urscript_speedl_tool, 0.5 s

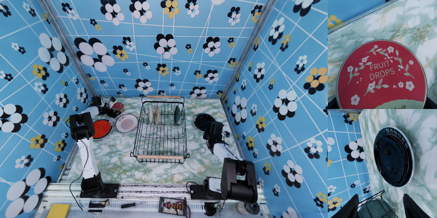R 304 785 485, 11 57 82, -11 82 -56, 66. L -397 886 710, 45 69 57, 80 -2 -61, 93. Camera 901, 1 77 63, 100 -1 0

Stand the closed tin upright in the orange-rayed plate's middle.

speedl(in_tool([0.000, -0.061, -0.053, -0.01, 0.00, 0.00]), a=5) # right
rq_move(0) # right
speedl(in_tool([0.053, 0.071, -0.077, 0.13, -0.06, -0.15]), a=5) # left
rq_move(114) # left
